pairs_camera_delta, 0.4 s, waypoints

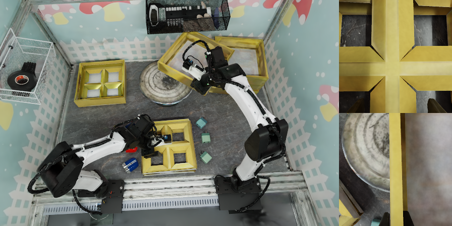R 107 -127 899, -44 4 90, 57 -76 31, 8. L -52 163 954, 52 35 78, 9 89 -46, 63. Camera 979, 0 -45 -89

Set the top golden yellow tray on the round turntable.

R: position x=-44 y=+34 z=-1 rotation rx=-1.4 ry=-12.6 rz=-20.5 grip=-1 | L: rotation rx=+0.0 ry=+0.0 rz=+0.0 grip=-1
